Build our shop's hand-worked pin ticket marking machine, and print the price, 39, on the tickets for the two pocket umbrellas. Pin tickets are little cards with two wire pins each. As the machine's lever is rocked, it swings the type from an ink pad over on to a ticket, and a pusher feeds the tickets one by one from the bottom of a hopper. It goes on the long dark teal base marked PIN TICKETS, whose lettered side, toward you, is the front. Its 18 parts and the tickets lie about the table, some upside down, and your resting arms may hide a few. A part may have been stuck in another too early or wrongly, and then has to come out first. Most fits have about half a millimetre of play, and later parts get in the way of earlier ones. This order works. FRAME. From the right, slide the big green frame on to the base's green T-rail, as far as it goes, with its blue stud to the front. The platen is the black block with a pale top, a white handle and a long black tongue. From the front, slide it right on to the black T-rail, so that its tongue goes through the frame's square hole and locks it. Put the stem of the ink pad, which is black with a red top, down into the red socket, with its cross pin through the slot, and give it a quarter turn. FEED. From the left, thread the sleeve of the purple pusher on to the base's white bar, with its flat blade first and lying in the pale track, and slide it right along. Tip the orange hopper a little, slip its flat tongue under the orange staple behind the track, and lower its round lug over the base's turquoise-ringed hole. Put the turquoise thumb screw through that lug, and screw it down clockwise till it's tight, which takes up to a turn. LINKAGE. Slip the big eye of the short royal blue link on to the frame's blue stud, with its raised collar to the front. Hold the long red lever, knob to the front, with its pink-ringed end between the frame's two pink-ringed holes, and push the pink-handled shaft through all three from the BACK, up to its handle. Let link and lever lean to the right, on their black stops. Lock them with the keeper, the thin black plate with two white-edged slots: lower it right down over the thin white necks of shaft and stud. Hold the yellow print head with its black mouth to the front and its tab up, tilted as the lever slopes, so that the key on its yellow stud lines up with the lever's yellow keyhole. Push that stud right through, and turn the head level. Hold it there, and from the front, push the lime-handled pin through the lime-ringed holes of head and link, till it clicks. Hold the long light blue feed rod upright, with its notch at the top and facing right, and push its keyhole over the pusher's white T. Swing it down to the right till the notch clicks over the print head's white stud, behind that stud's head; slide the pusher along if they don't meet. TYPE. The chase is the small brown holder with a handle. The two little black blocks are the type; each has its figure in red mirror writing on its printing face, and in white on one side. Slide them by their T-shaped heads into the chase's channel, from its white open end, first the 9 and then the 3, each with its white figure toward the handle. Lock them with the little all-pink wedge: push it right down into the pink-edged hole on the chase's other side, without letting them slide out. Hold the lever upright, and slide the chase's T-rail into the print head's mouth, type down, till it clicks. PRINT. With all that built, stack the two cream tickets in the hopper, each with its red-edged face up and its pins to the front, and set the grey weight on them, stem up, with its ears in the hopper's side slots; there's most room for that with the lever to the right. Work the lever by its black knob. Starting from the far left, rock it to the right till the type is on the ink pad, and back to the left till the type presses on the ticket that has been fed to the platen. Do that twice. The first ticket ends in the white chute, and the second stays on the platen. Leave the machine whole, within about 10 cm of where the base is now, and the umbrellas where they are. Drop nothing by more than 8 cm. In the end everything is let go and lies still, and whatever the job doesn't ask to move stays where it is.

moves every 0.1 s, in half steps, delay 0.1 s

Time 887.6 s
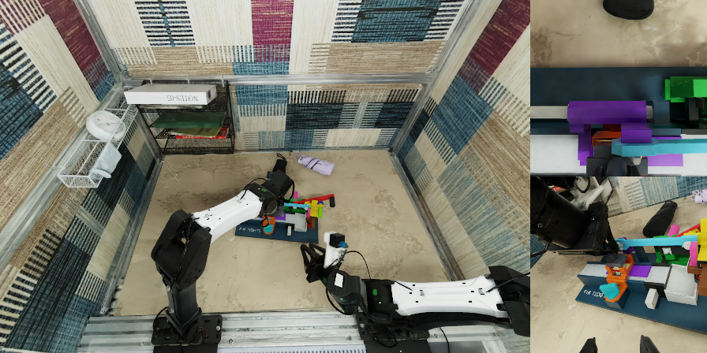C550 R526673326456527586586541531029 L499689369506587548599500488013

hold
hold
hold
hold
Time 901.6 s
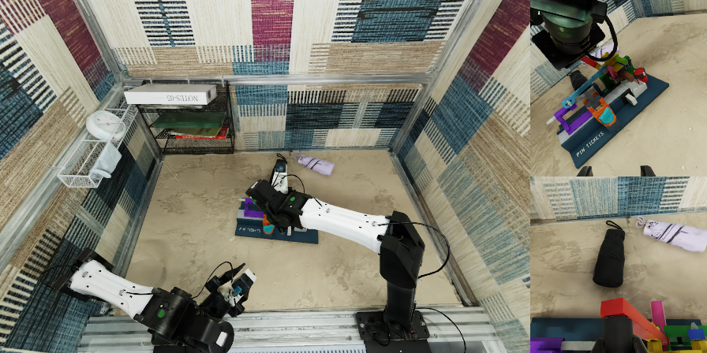C550 R505668375509552585599499490018 L484660304557528577568537436030

R447540503504504502500
R456536503
R460538502
R466534503
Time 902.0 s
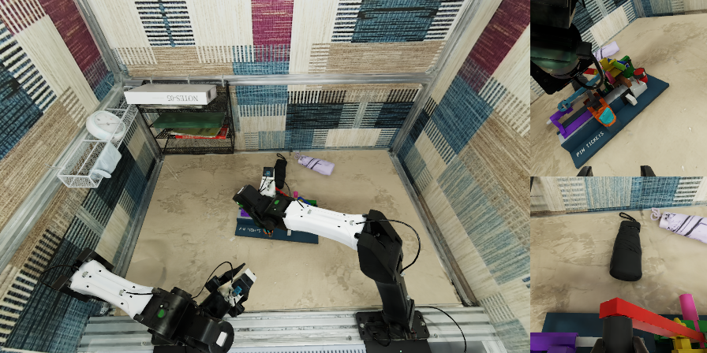C550 R498673376509552585599499490018 L484660304557528577568537436030

R473530502504504502500
R479526502504504502500
R481522503505504503500
R486516502505504503500
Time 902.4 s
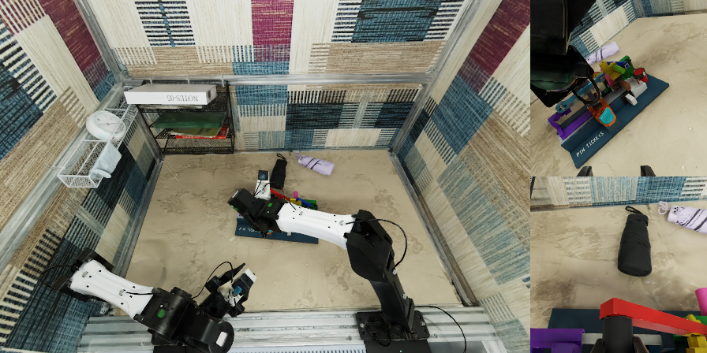C550 R495677376509553584599499490018 L484660304557528577568537436030

R486520502504504502500
R486520502506504500500
R486520502506504500500
R486522502506504500500
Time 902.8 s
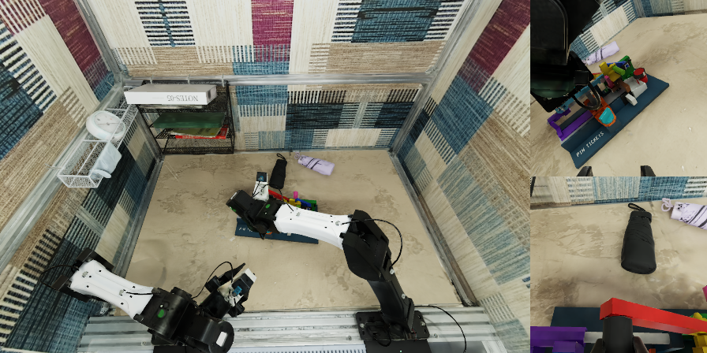C550 R493680376509553584600499490018 L484660304557528577568537436030

R487522503506504500500
R488518502506504500500
R491512502506504500500
R494508502506504500500
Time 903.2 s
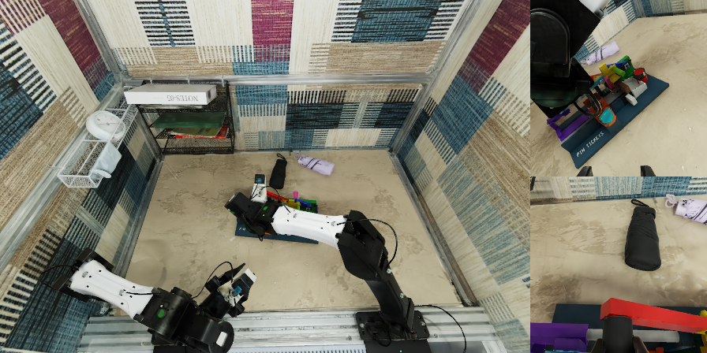C550 R492682376509553584600499490018 L484660304557528577568537436030

R496506501506504500500
R497506503506504500500
R497506503506504500500
R497506503504504502500
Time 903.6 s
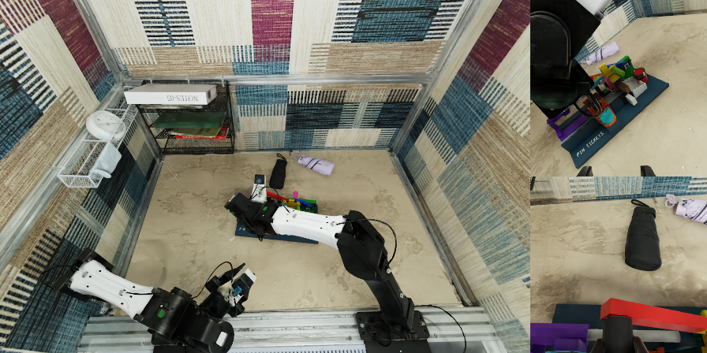C550 R492682376509552585599499490018 L484660304557528577568537436030

R497504503
hold
hold
hold
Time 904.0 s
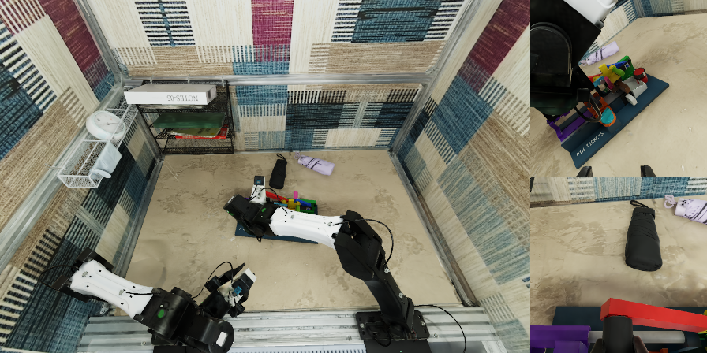C550 R492683377510551585599500488018 L484660304557528577568537436030

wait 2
R510484499499500498500
R521470498499500496500
R541444496
R561420495
R584404491499498498500
R597400488
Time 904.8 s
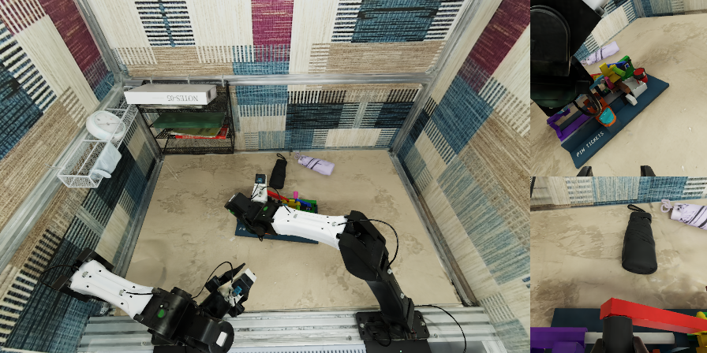C550 R495676376510550586599500489018 L484660304557528577568537436030

R605420487
R599440487499496498500
R573462491
R573472491
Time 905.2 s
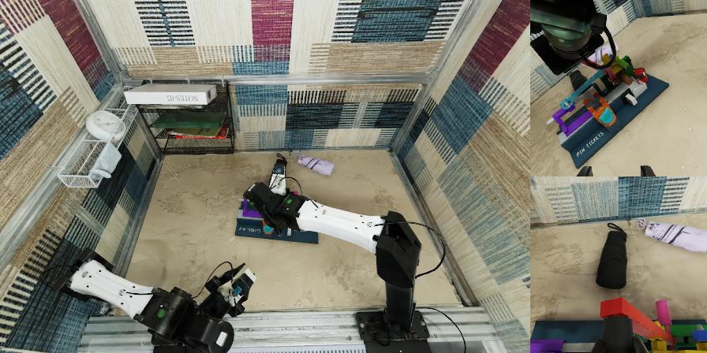C550 R510665374510550586599500488018 L484660304557528577568537436030

R579478491
R572480492
R583488493
R584496491
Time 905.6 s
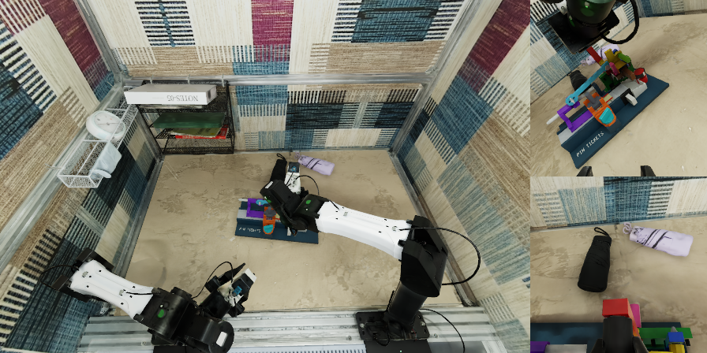C550 R519663373510550586599500488018 L484660304557528577568537436030

R570498490
R574508492498496501500
R573514493500494503500
R562514492500494503500
